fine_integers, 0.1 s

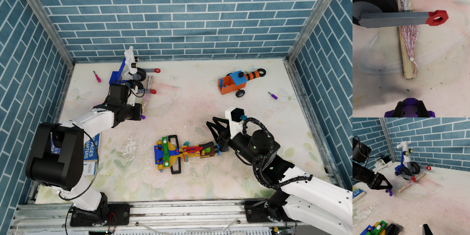R 257 -90 198, 75 66 -11, 64 -75 -18, 27. L 400 196 62, 56 -23 -80, -20 -97 14, 17. Camera -100 31 833, 51 0 -86, -2 -100 -1
25656,-9027,19826,-19110,-5333,-16042,2712,39959,19554,6151,27954,-2174,8968,1694

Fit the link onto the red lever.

25661,-9030,19834,-19107,-5331,-16046,2592,40182,15147,10075,25257,256,10138,224
